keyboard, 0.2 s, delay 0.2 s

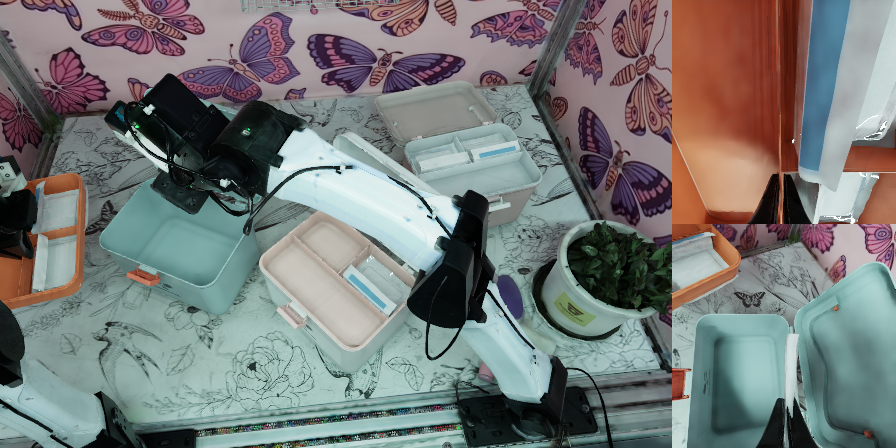R -222 517 434, -52 69 50, 48 -25 84, 1. L -448 587 345, 2 100 -3, 96 -1 27, 2. Camera 782, 0 83 56, 100 0 0

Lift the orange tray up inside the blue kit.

R> a1 w1 x1 L> a1 x2
